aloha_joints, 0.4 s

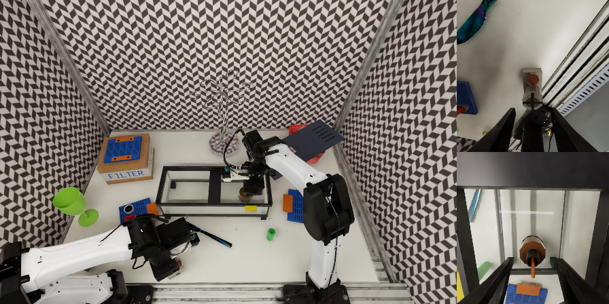R joints 25 110 91 -63 -14 -65, 342 -101 117, 2 27 -96, 100 1 2, 68. L joints -62 67 46 -68 -1 -1, 81 156 96, 1 -1 -100, -87 -49 0, 51. Camera -119 -37 889, 63 0 -78, 0 -100 -1
[-1.088, 1.171, 0.797, -1.186, -0.018, -0.025, 0.53, 0.440, 1.921, 1.591, -1.091, -0.242, -1.129, 0.71]

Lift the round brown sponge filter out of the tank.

[-1.088, 1.171, 0.797, -1.186, -0.018, -0.025, 0.53, 0.440, 1.923, 1.584, -1.094, -0.241, -1.123, 0.72]
